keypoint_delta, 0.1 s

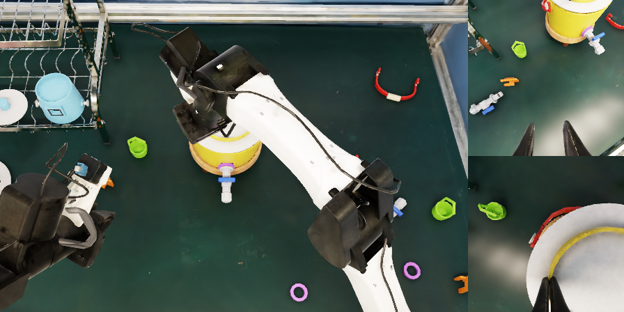R -24 716 405, -15 96 25, 85 0 53, 4. L -179 676 217, 32 76 56, 88 -1 -48, 30. Camera 866, 4 90 43, 100 -5 0

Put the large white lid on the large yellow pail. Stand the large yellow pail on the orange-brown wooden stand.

R501509499503499505496499500 L500500500504500498496500502
